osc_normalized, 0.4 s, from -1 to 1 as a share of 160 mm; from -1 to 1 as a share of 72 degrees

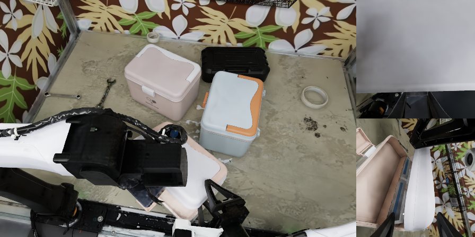R 61 -49 193, 80 55 -24, 38 -15 91, 63. L 63 71 219, 22 -14 -97, -56 -83 -1, 30. Camera -104 -12 755, 52 8 -85, 16 -99 0

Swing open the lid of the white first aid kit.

[0.013, 0.026, -0.015, -0.015, 0.019, 0.002, -0.33, 0.000, 0.000, 0.000, 0.000, 0.000, 0.000, 0.52]
